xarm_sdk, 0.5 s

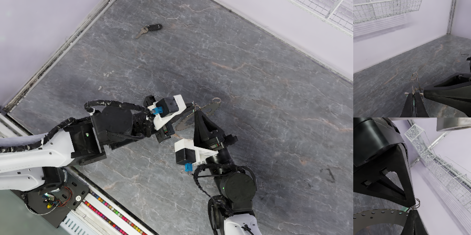R 338 63 180, 51 85 11, 53 -41 74, 2. L 336 96 187, 85 -48 -20, -51 -85 -13, 2. Camera 169 7 769, 22 16 -96, 58 -81 0
right.set_servo_cartesian([338.1, 63.3, 179.6, 81.8, -41.8, 154.5])
right.set_gripper_position(15)
left.set_servo_cartesian([336.1, 96.2, 187.0, -147.0, -76.1, -63.4])
left.set_gripper_position(20)

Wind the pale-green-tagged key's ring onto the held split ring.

right.set_servo_cartesian([331.7, 66.8, 177.6, 82.2, -41.7, 155.9])
right.set_gripper_position(0)
left.set_servo_cartesian([341.4, 93.0, 211.6, -107.0, -81.9, -104.2])
left.set_gripper_position(0)
